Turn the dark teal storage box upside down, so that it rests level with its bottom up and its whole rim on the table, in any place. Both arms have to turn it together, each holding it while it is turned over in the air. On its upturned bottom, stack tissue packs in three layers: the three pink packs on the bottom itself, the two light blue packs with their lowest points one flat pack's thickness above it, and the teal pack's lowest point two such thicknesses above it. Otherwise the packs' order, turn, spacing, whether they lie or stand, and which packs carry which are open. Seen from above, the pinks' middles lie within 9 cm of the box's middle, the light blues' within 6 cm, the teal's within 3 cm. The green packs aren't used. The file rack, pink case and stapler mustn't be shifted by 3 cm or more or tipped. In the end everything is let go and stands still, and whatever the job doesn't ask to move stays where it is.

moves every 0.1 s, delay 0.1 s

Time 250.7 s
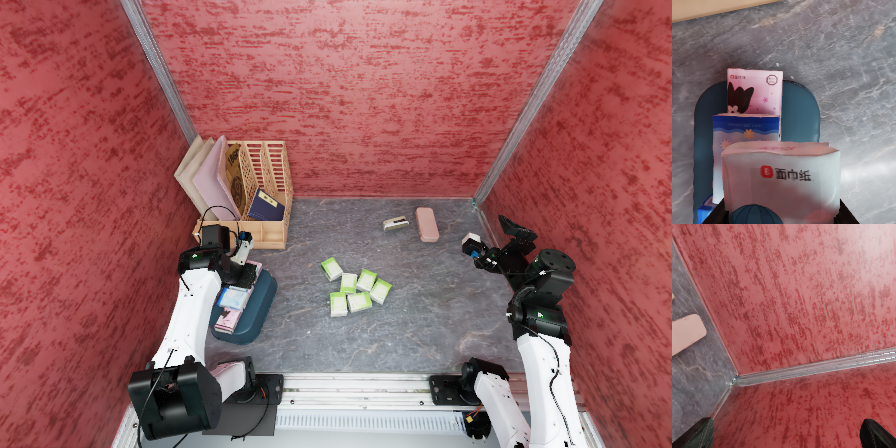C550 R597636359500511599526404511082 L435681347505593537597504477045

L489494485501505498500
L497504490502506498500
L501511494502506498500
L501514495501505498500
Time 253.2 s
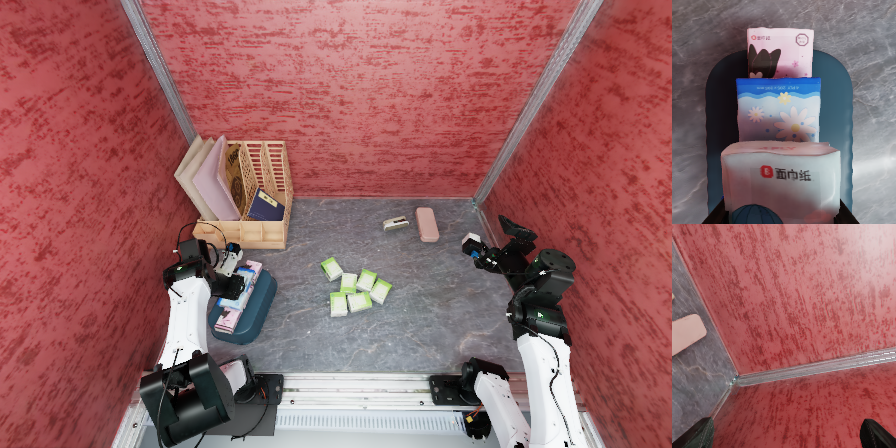C550 R597636359500511599526404511082 L428688343508592537596502472045

L499500500500499500525
L499500500500499500514
hold
hold
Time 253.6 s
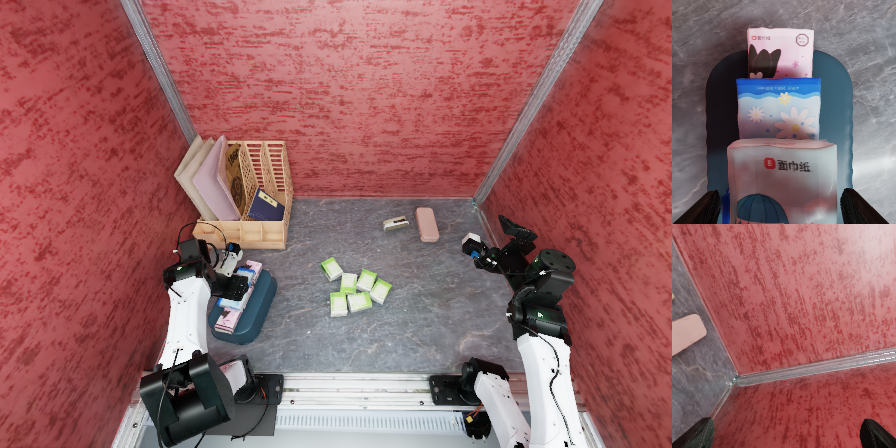C550 R597636359500511599526404511082 L428688343508592537596502472069

hold
L500488500
L500475500
L500458500
L500447500
L503451503497500499500
L506460506494500498500
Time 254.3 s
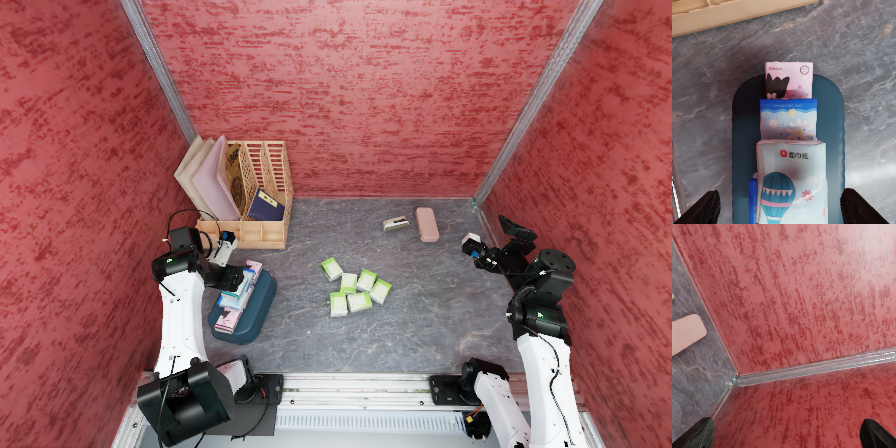C550 R597636359500511599526404511082 L427673346506590543596506473069

L508475507492500497500
L509483507492500498500
L506493501493499499500
L503498498494499500500
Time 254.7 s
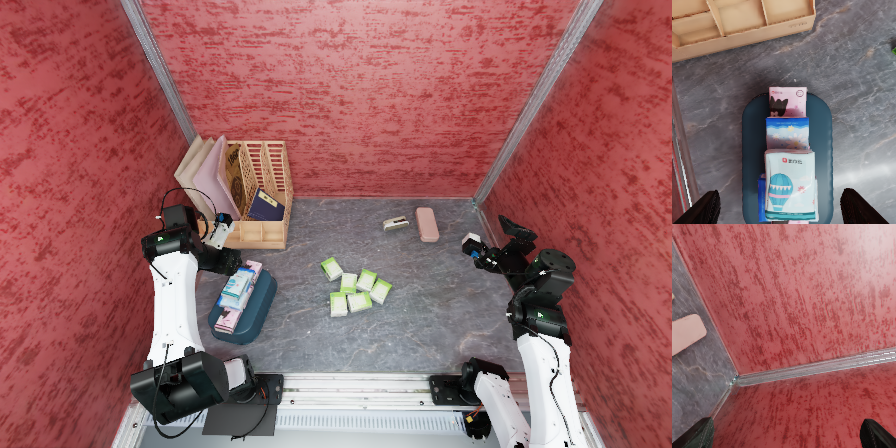C550 R597636359500511599526404511082 L428662350508591541596504472069

L501502496495498500500
L500502497496499500500
L500501499497499500500
L500501499497500501500
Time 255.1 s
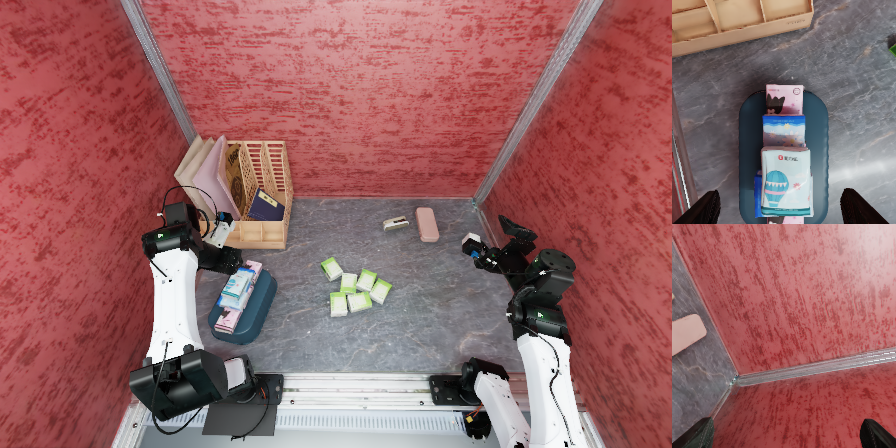C550 R597636359500511599526404511082 L428663350508592539596503473069

hold
hold
hold
hold
